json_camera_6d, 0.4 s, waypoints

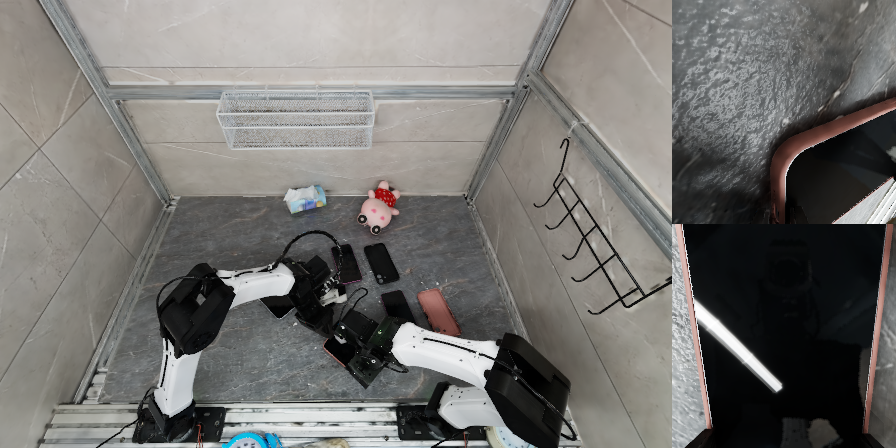R 77 362 821, -10 56 82, 67 -57 47, 65. L -24 302 878, 44 81 39, 63 3 -77, 13. Camera 888, 0 -64 -77
{"right": {"position": [0.077, 0.362, 0.821], "rotation": [-0.735, -0.597, 0.320, 0.670, -0.572, 0.473], "gripper": 0.065}, "left": {"position": [-0.024, 0.302, 0.878], "rotation": [0.639, -0.589, 0.494, 0.631, 0.035, -0.775], "gripper": 0.013}}

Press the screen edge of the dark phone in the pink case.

{"right": {"position": [0.079, 0.363, 0.820], "rotation": [-0.735, -0.598, 0.319, 0.670, -0.572, 0.474], "gripper": 0.065}, "left": {"position": [-0.027, 0.299, 0.875], "rotation": [0.640, -0.590, 0.493, 0.633, 0.041, -0.773], "gripper": 0.011}}
